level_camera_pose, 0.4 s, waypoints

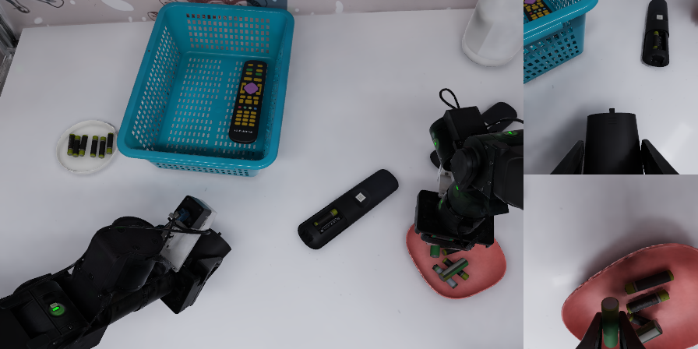R 251 686 248, 0 100 -2, 97 0 -23, 13. L -111 641 217, 49 68 54, 74 -1 -67, 49. Camera 724, -3 88 47, 100 3 0
R563672312500600498597500477013 L472660304549568554574499433049

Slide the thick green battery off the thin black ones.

R563676312500600499596500472000 L472660304549568554574499433046
